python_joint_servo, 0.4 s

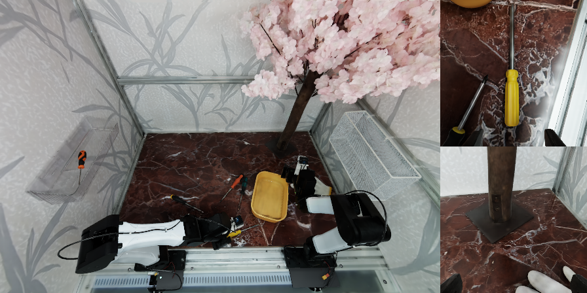R joints 3 87 20 50 15 3, 384 -329 112, 93 -20 -30, -20 -98 3, 94. L joints -74 68 31 -20 -3 -3, 86 31 68, 19 -52 -84, -94 -34 0, 51. Camera -121 63 886, 64 -1 -77, -2 -100 0
right.servo_j([0.059, 1.520, 0.348, 0.864, 0.253, 0.053])
right.gripper.move(0.094)
left.servo_j([-1.284, 1.189, 0.545, -0.343, -0.045, -0.046])
left.gripper.move(0.051)

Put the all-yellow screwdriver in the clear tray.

left.servo_j([-1.270, 1.147, 0.472, -0.145, -0.021, -0.019])
left.gripper.move(0.052)
